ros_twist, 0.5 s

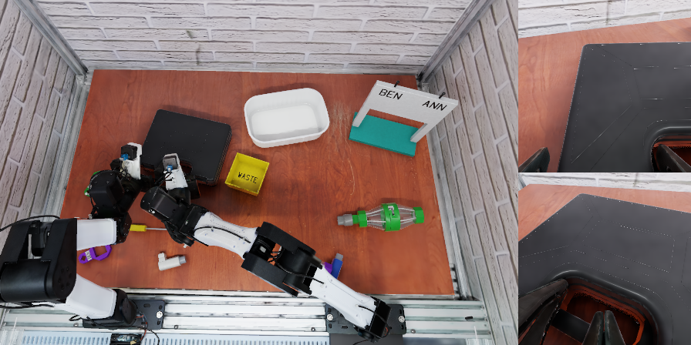R 378 198 55, 88 19 -43, 20 -98 -2, 0. L 406 289 61, 89 -20 -41, -22 -98 -1, 89. Camera 67 -30 911, 34 0 -94, 2 -100 1

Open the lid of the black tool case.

right_twist: {linear: {x: 0.000, y: 0.000, z: 0.000}, angular: {x: 0.00, y: -0.01, z: 0.00}}
right_gripper: {position: 0.000}
left_twist: {linear: {x: 0.000, y: 0.001, z: 0.001}, angular: {x: 0.00, y: -0.01, z: 0.00}}
left_gripper: {position: 0.089}
